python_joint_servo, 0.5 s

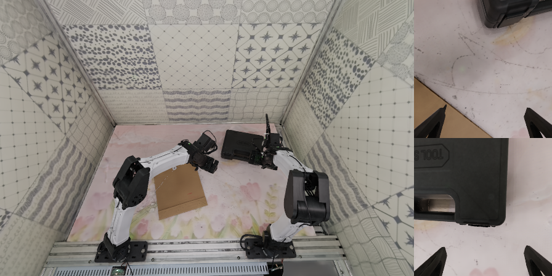R joints -5 93 59 -31 -4 10, 374 -329 88, 42 3 -91, -23 -96 -14, 93. L joints -44 123 99 -42 1 -14, 360 -55 89, 26 -32 -91, -53 -84 14, 93. Camera -110 -42 874, 64 -1 -77, -2 -100 0
right.servo_j([-0.093, 1.622, 1.038, -0.540, -0.078, 0.175])
right.gripper.move(0.093)
left.servo_j([-0.773, 2.141, 1.722, -0.726, 0.024, -0.239])
left.gripper.move(0.093)

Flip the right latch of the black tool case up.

right.servo_j([-0.081, 1.589, 1.017, -0.564, -0.074, 0.176])
